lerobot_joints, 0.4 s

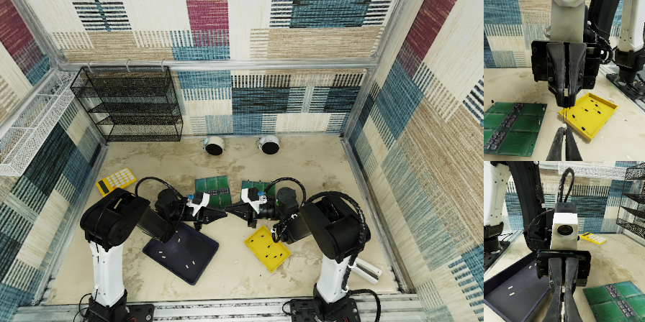R joints 24 105 30 76 -62 -1, 275 -28 155, 8 100 2, 100 -8 3, 4. L joints -27 119 39 79 68 1, 277 -5 112, -8 -100 0, -100 8 1, 3. Camera -127 -61 884, 63 -1 -77, -3 -100 -1
{"right_j1.pos": 23.8, "right_j2.pos": 104.6, "right_j3.pos": 29.8, "right_j4.pos": 76.3, "right_j5.pos": -62.3, "right_j6.pos": -1.1, "right_grip.pos": 4, "left_j1.pos": -26.6, "left_j2.pos": 118.9, "left_j3.pos": 38.9, "left_j4.pos": 79.0, "left_j5.pos": 68.4, "left_j6.pos": 0.8, "left_grip.pos": 3}

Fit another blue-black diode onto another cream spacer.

{"right_j1.pos": 23.8, "right_j2.pos": 106.2, "right_j3.pos": 29.8, "right_j4.pos": 75.4, "right_j5.pos": -62.3, "right_j6.pos": -1.3, "right_grip.pos": 0, "left_j1.pos": -26.6, "left_j2.pos": 118.9, "left_j3.pos": 38.9, "left_j4.pos": 78.9, "left_j5.pos": 68.4, "left_j6.pos": 0.8, "left_grip.pos": 0}
